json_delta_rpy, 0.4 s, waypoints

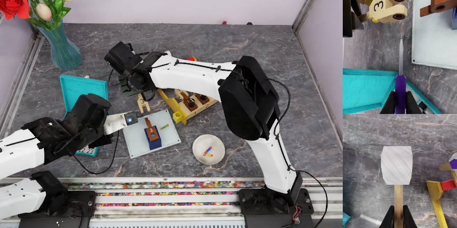R 363 104 91, 54 19 -82, 33 -94 0, 10. L 221 181 91, 63 -13 -76, -76 -26 -59, 13. Camera -120 2 709, 51 -2 -86, -1 -100 1

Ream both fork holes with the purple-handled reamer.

{"right": {"position": {"x": -0.1, "y": -0.1, "z": -0.1}, "grip": 0.00}, "left": {"position": {"x": -5.3, "y": 38.5, "z": -5.3}, "rotation": {"roll": -5.4, "pitch": 18.3, "yaw": -15.7}, "grip": 0.00}}
